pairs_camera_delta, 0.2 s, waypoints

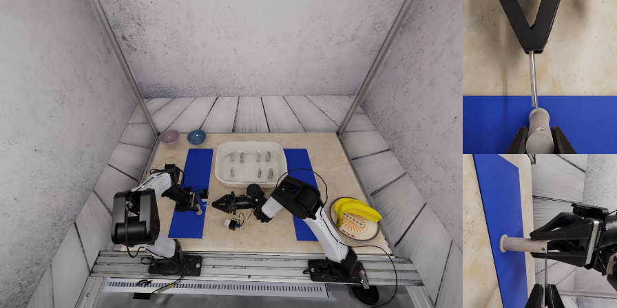R -71 225 859, -100 9 2, -8 -66 -75, 3. L -156 237 868, 51 59 63, -2 74 -68, 19. Camera 862, -4 -65 -76

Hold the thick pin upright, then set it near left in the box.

R: position x=-5 y=+3 z=+1 rotation rx=-0.3 ry=+0.3 rz=+0.0 grip=-3 | L: position x=+3 y=+1 z=+4 rotation rx=+1.6 ry=+0.5 rz=+1.5 grip=-13
